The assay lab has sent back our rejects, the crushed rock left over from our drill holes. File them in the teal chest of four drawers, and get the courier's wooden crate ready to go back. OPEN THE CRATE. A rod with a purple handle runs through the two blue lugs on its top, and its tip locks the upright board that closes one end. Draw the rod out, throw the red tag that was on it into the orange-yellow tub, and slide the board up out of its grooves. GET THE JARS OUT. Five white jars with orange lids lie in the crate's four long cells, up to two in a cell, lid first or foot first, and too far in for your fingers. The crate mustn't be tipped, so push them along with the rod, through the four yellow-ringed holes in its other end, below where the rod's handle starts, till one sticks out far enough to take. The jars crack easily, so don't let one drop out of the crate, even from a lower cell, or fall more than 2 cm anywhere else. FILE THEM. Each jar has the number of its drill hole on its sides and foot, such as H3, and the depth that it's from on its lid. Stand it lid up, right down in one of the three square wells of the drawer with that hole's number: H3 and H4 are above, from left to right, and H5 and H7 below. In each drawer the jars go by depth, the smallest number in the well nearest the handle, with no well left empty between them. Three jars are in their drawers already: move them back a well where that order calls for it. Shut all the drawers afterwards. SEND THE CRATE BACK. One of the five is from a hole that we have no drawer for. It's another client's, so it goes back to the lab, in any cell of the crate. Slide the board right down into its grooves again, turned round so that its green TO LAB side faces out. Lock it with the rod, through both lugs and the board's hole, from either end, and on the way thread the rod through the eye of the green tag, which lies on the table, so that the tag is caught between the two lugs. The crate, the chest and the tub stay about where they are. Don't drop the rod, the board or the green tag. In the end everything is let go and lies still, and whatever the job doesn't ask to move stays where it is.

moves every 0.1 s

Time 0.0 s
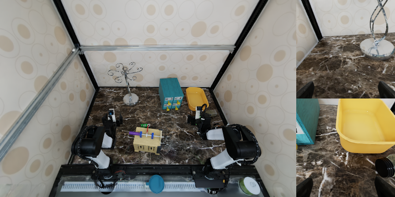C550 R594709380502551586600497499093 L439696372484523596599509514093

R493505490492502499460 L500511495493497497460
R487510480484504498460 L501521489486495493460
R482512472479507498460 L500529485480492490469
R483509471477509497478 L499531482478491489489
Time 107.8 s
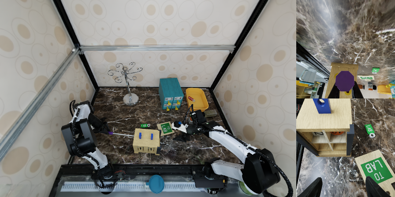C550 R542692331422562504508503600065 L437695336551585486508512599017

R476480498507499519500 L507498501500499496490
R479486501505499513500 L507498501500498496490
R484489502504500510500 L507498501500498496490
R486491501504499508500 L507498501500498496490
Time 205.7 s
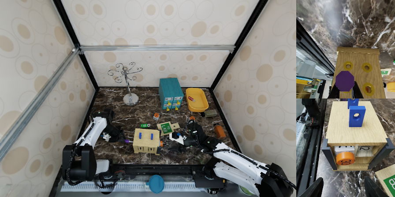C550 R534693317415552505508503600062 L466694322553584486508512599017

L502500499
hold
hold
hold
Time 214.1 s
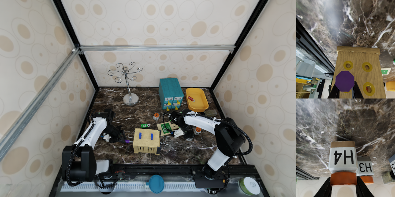C550 R579706337550587500500500600036 L467694322554583486507512599017

R502497498
R501498499
hold
hold
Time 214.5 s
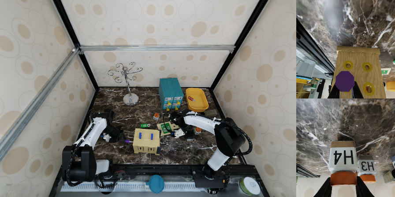C550 R580706336551586499500502600036 L467694322554583486507512599017

R499499502
R499499502
R499499501
R499499501
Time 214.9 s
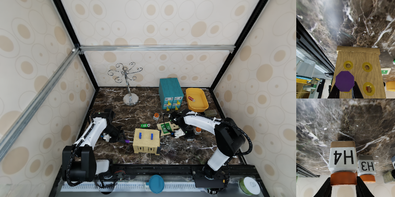C550 R580706336551586499499502600036 L467694322554583486507512599017

R499499502
R499499502
R499499501
R498499501
R499499501
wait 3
R498503502502501501500
R497505503
R497507504
R498509502
R500511500500500500500
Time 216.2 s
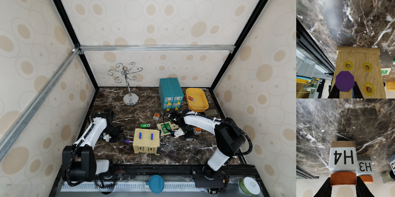C550 R579706337550587500499500600036 L467694322554583486507512599017

R501512498
R502512496
R503511496
R502509496498500498531
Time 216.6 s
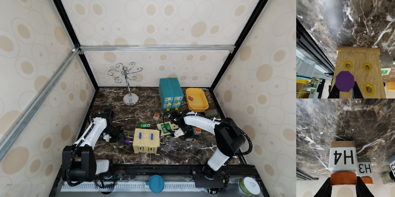C550 R579707337549587501499500600041 L467694322554583486507512599017

R502509497498500498531
R502509497498500498518
R502509497
R502508497
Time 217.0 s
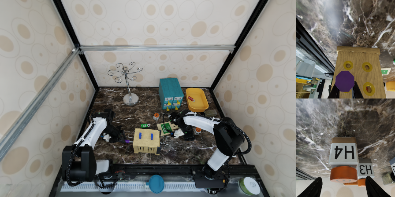C550 R580708337550586500499501600065 L467694322554583486507512599017

R501505498
R500503499
hold
hold
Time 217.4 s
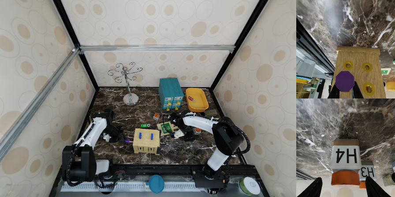C550 R580709336551586500498501600065 L467694322554583486507512599017

hold
hold
R501482493497501498500
R502464486494502497500
R495452490496502499500
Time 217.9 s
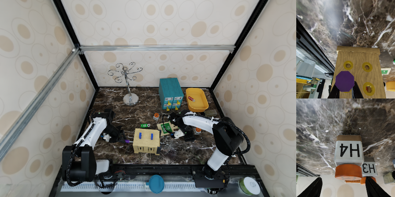C550 R579705336553585498498503600065 L467694322554583486507512599017

R488447495499503502500
R486460504505506509495
R487473510509510514495
R489483515512514517490
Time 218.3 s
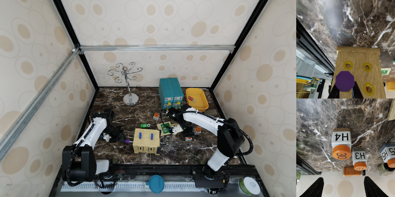C550 R575696338548588501502498600060 L467694322554583486507512599017

R488487522514516520490
R486489528517517522493
R485489530519517523500
R484489530520518524500
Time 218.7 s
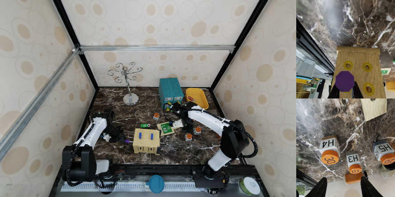C550 R573695344534594506519487597051 L467694322554583486507512599017

R485490530520519524500
R487490530519519523500
R488491530519518523500
R487489531519518523500
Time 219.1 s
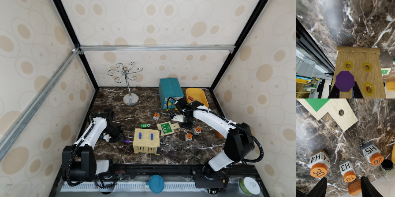C550 R572695351520597516539477589051 L467694322554583486507512599017

R486486532520518524500
R486483534521518524500
R486482535522518524500
R486481536522517524500
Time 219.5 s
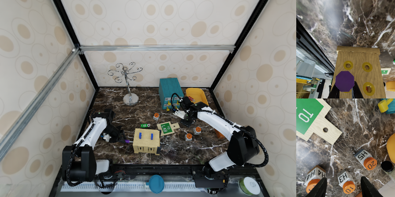C550 R570694358509596528557472577051 L467694322554583486507512599017

R487479536522517524500
R487478537522517524500
R488476538522517524500
R488474538523517524500
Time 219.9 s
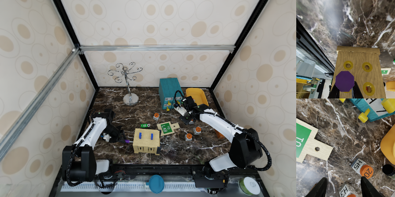C550 R568694365500591541573473562051 L467694322554583486507512599017

R489472539523516524500
R489470539524516524500
R490468539524516525500
R491467539525517525500
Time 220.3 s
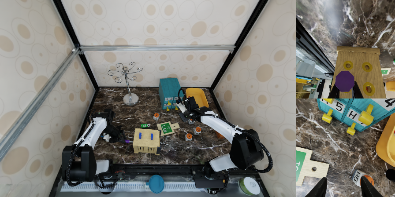C550 R567693372494584553586478546051 L467694322554583486507512599017

R493466539525517525500
R494466540525518524500
R496466541526518523500
R497465540526518522500
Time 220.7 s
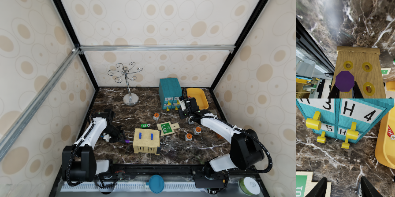C550 R565692379490574566595488529051 L467694322554583486507512599017

R500466539526518522500
R499475535520514517500
R498484530515509512500
R497489526511506509500
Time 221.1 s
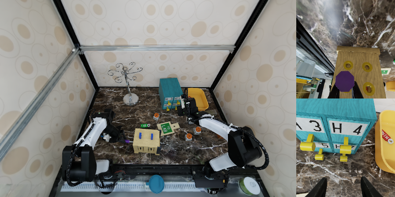C550 R565692385490566575599496516051 L467694322554583486507512599017

R497489522509504507500
R498488519509503506500
R498487518509503505500
R498486518509502505500
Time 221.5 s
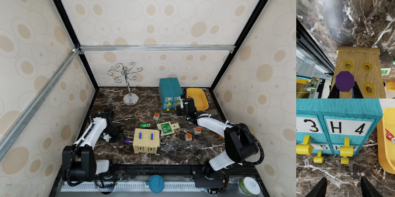C550 R564695387490566575599498515051 L467694322554583486507512599017

R498487518508502505500
R498487517508502504500
R498484516508502504500
R499481516509502505500
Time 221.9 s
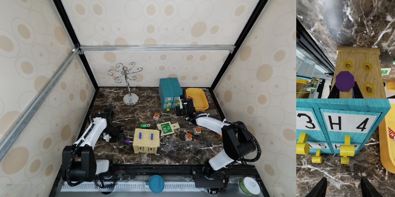C550 R564697388491567574599498514051 L467694322554583486507512599017

R499478516510502505500
R499477516510502505500
R499478515509501504500
R499479514509501504500
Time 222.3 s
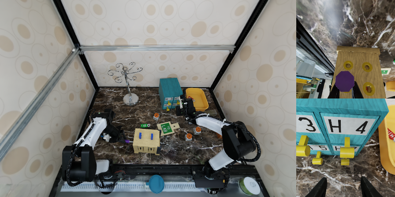C550 R564697389490566575599499514051 L467694322554583486507512599017

R499480513508501504500
R498483511507501503500
R498486508505500502500
R498490505503500502500
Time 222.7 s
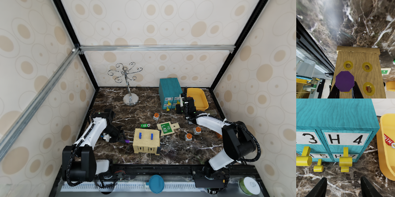C550 R563693392490561579599501513051 L467694322554583486507512599017

R499495502
hold
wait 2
R500504506
R501507511500501500500
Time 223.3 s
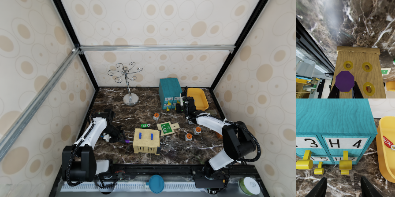C550 R563692393490560580599501512051 L467694322554583486507512599017

R500510514
R500511510
R499511508
R499508508499500500500
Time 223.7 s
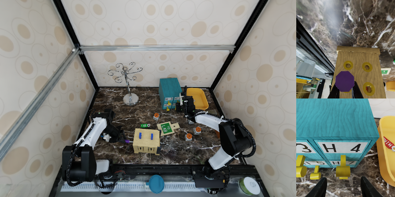C550 R564694396491560580599501511051 L467694322554583486507512599017

R498507510
R498508508
R498509507
R498510506
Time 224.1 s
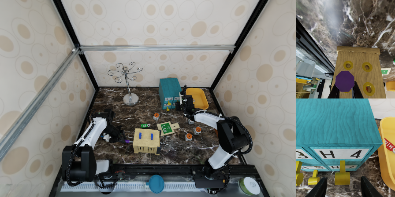C550 R564695399491560580599501510051 L467694322554583486507512599017

R498510507
R498508505
R498506503
R498505501
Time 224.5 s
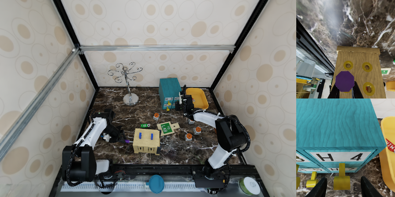C550 R564696400491560580599502510051 L467694322554583486507512599017

R498505501
R498505500500500499495
R499504500500500499495
R499502499500500499494
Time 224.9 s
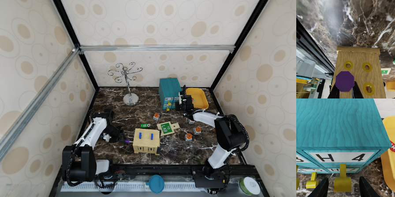C550 R563697400491560579599502510046 L467694322554583486507512599017

R500501499500500499494
R500502499500500499494
R501502499500500499494
R501502499500500499494
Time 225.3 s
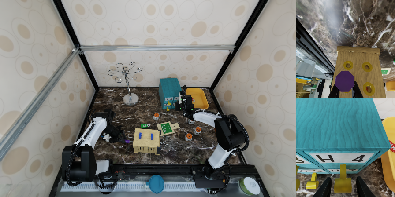C550 R563696401491560580599502510037 L467694322554583486507512599017

R501502498499500499494
R501503498499500499494
R502503498499500499494
R502503498499501499494
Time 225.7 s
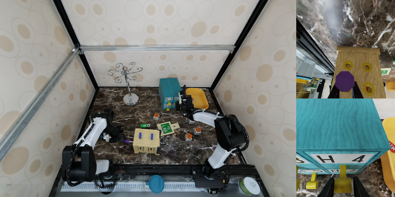C550 R563696401491559580599501510028 L467694322554583486507512599017

R501503498499500499494
R501503498499500500494
R501503498499500500494
R501503498499500500494
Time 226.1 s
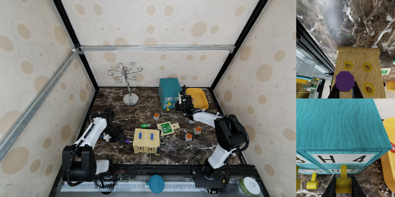C550 R563696401491559580599501511022 L467694322554583486507512599017

R501503498499500500494
R500503498499500500495
R500503498499500500495
R500503498499500500507
R500503498
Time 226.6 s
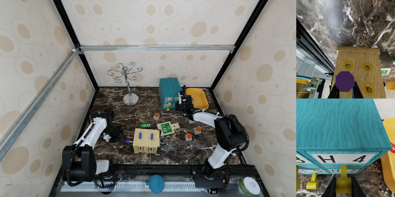C550 R563696401491559580599501511022 L467694322554583486507512599017

R500503498
R501502498
R501503498
R500503498
R500502498
R500502498
R501502498
R501502498
R500502498
R500502498
R500502498
R501502499
R501502498
R500502498
R500502499
R501502499
R501502499
R500502499
R500502499
R500502499
R500502499
R500502499
R500502499
R500503486
R499505474499500499500
R501506463
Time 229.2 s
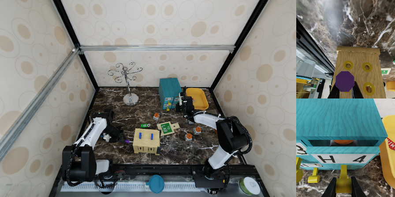C550 R564696396490559580599502511022 L467694322554583486507512599017

R504507460498502498500
R505509458497502498500
R506511456496502497500
R506511461496502497500
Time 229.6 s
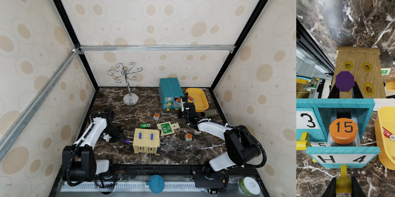C550 R565696383491560580599501511022 L467694322554583486507512599017

R507513460495502496500
R509515458495502496500
R509516458494502495500
R510516455494502495500
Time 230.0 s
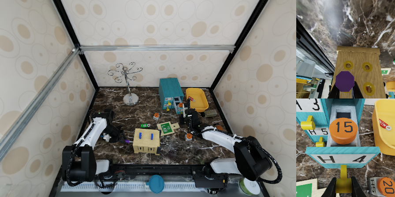C550 R566696372491560579599501510022 L467694322554583486507512599017

R511517454494502494500
R511517458494502494500
R511516461495501495500
R510516462495501495500
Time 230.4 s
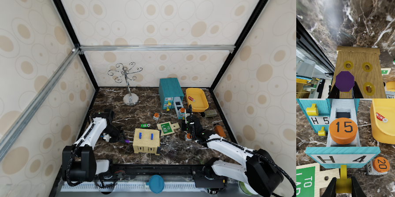C550 R568697360492560579600501510022 L467694322554583486507512599017

R507512465497500496500
R504509469498499498500
R503509480498499498500
R502509489497499498500
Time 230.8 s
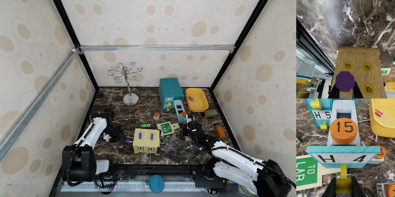C550 R568697353491559580599501510022 L467694322554583486507512599017

R503509493497499497525
R503509493497499497525
R499502498500499499514
R492485508506499503500
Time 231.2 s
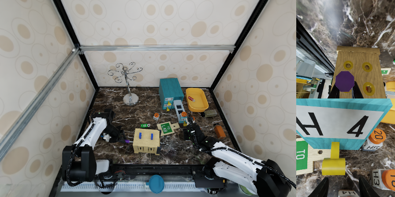C550 R572704347496568573599495511046 L467694322554583486507512599017

R490480512508499505500
R491480512508500505500
R496475502505500502510
R502471490501501499510
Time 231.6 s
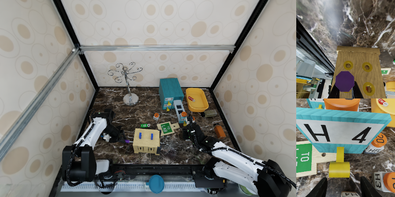C550 R570700348493566575599497512053 L467694322554583486507512599017

R503460488499500499506
R506458490496499498500
R505467497487499498500
R501478500478498498500
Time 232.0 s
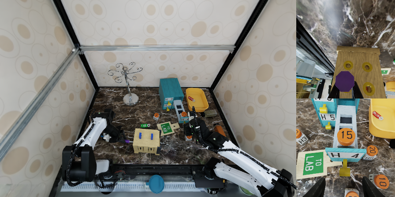C550 R569683348490565575599500513056 L467694322554583486507512599017

R501489502473498497500
R500498501471497496500
R502505497470497495500
R503500495471497496500
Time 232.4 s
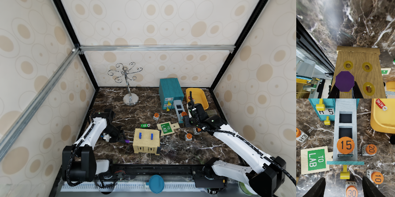C550 R568678353492582557599501512056 L467694322554583486507512599017

R501490513479500497500
R499482529486502498500
R500488522491502498500
R502498507493500498500
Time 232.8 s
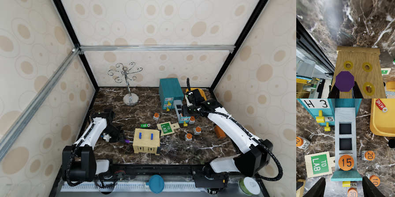C550 R566671362494587549600502508056 L467694322554583486507512599017

R505507492494499498500
R505508491494499498500
R504506494496499499500
R503505495496499499500
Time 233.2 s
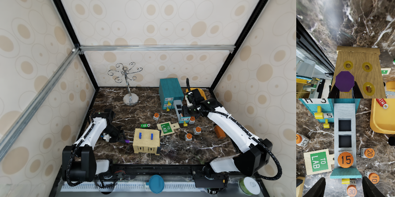C550 R567672361495589546600501509056 L467694322554583486507512599017

R503505497497499499500
R502504498
R501503499
R500502500
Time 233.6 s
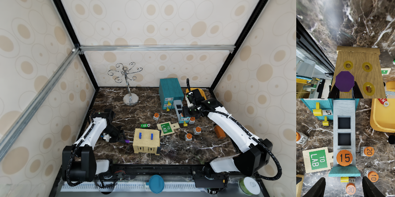C550 R567673360495590544600501509056 L467694322554583486507512599017

hold
hold
hold
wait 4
R504505487504502500508
